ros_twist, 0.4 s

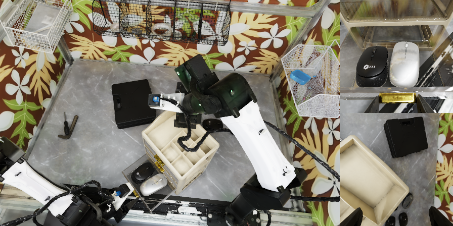R 254 -57 350, 37 36 -85, 91 2 41, 80. L 41 83 66, 61 -62 -49, -71 -70 0, 48. Camera -91 -46 887, 52 2 -86, 9 -100 3

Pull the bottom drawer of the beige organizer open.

right_twist: {linear: {x: 0.000, y: 0.000, z: -0.001}, angular: {x: 0.00, y: 0.00, z: 0.00}}
right_gripper: {position: 0.080}
left_twist: {linear: {x: 0.000, y: 0.000, z: 0.000}, angular: {x: 0.00, y: 0.00, z: 0.00}}
left_gripper: {position: 0.042}
